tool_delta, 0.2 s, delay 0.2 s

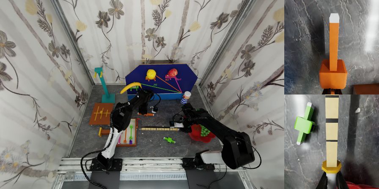R 296 828 335, -18 98 0, 0 0 100, 14. L 19 864 490, -2 100 -2, -7 -3 -100, 7. Camera 912, 1 78 63, 100 -1 0

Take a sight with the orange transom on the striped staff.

R499517499487498500486 L478538422509508485493
